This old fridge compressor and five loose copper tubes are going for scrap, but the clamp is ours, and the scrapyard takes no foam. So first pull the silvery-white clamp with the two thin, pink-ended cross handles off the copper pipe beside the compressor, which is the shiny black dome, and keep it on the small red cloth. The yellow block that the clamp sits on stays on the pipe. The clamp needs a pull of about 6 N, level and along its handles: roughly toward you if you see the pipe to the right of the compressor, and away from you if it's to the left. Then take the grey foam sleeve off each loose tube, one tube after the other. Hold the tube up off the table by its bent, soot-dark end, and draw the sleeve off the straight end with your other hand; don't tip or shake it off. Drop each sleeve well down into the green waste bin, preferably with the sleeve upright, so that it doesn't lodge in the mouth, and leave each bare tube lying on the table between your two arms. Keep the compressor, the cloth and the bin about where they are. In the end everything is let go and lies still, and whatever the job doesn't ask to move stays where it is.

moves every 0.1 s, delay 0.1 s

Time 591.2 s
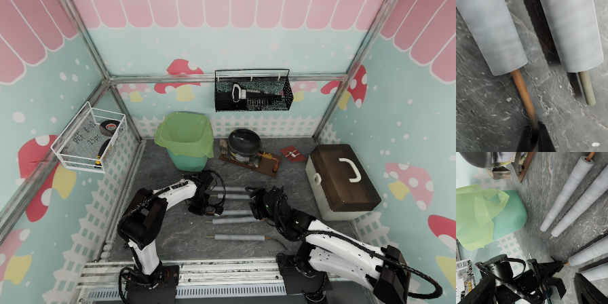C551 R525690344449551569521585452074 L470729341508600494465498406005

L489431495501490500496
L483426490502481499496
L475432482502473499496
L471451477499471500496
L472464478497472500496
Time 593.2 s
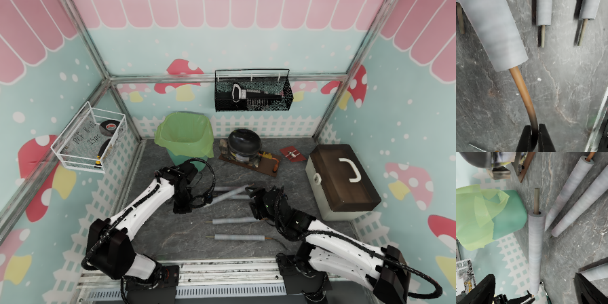C551 R525690344449551569521585452074 L458699332508600498505498400005

hold
hold
hold
R495505507
R490511513
R481518524
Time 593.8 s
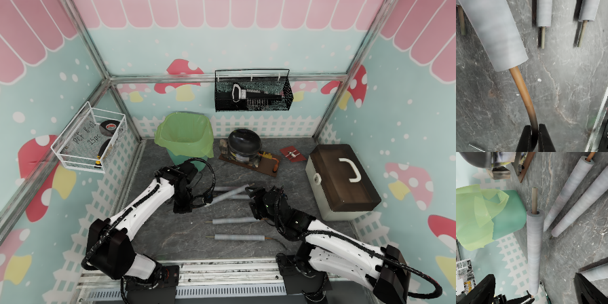C551 R525690344449551569521585452074 L459699332509600498505498400005

R474523532501501503500
R473519532502500505490
R472511530503499506490
R477496524505498508487
R480491519505498508493
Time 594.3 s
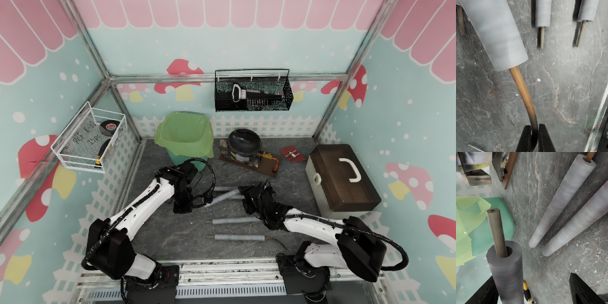C551 R518704354454557568524582448064 L459699331509600498505497400005

R486489511504498507478
R491490506503498505481
R494492503502498504489
R495494502501498503500
R496495502501499503500
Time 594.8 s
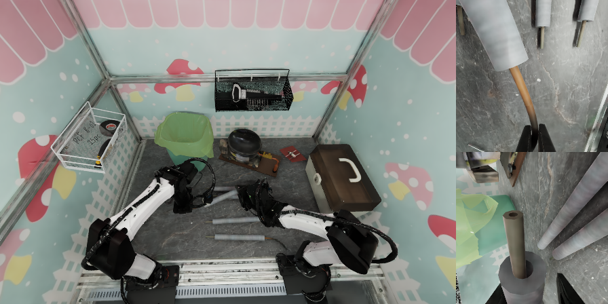C551 R515703358451553569521584451040 L459699331509600498505497400005

R496496502501499503500
R496496501501499502470
R497498501500499501470
R499499500500499501483
R500501500499500500491
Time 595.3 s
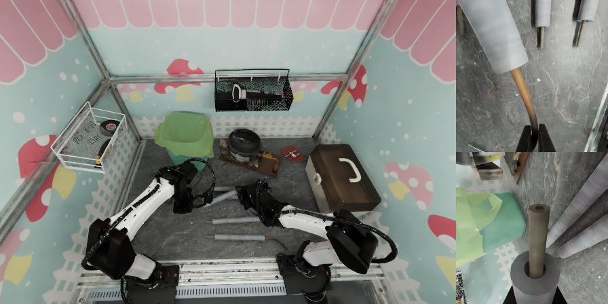C551 R514701358449551569520585452019 L459699331509600498505497400005

R501502499500500500492
R501502499500500500492
R501502499
R501502499
R501502499
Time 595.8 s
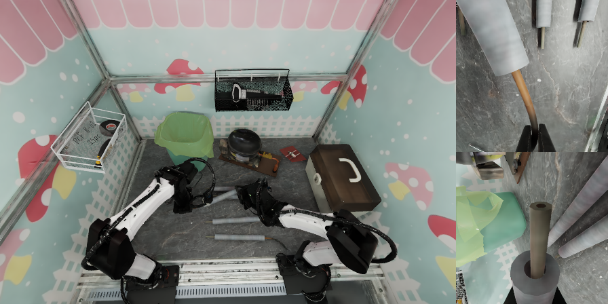C551 R513701358448550569519586452018 L459699332509600498505497400005

R501503499
R501503499
R501502499
R501503499
R501502499
R501502499
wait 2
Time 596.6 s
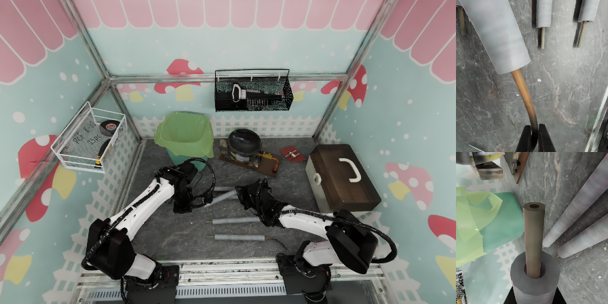C551 R514702358449551569519586452018 L459699332509600498505497400005

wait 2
R512500505 L488500495
R524500510 L477500490
R542501518 L456500480
R551499520 L442500471
R554498521500497499490 L441501470
R552498519500495499490 L447502472499502501496
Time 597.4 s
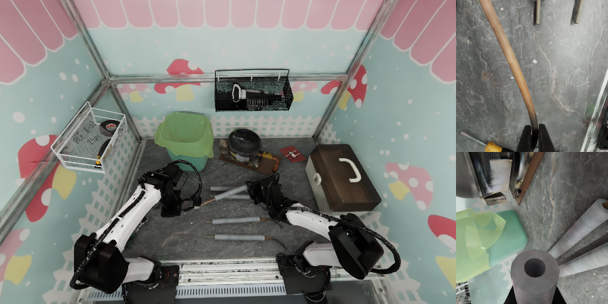C551 R529702366452550572516586451018 L446698327511599500507499400005

R550500517499493499490 L462505478498503502496
R549501515499492499490 L473506482497503502496
R536482514504490497490 L490508489497505502496
R523463515510488494490 L500510494496506501496
R501433512519488490490 L511514500496508501496
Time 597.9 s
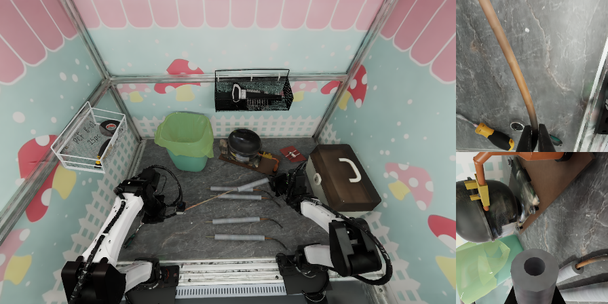C551 R554702376456552573516585450018 L434697322511599502507501400005

R487415508524489487490 L519517505497509501496
R481404504527492484490 L528521512497511501496
R480402503528494483490 L533523516497510501496
R484408504526497482490 L536525520498510501496
R488412504525499482490 L538523523499510500496
